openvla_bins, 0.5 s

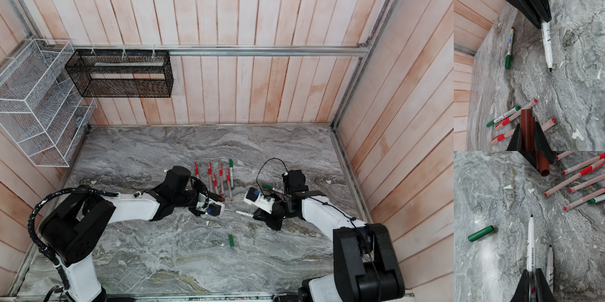R 100 217 876, -63 34 70, 33 -70 63, 9. L -32 165 907, 81 12 58, -21 97 10, 12. Camera 878, 0 -64 -77

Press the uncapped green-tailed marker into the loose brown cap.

119 121 132 128 126 125 0 129 127 131 126 134 130 0
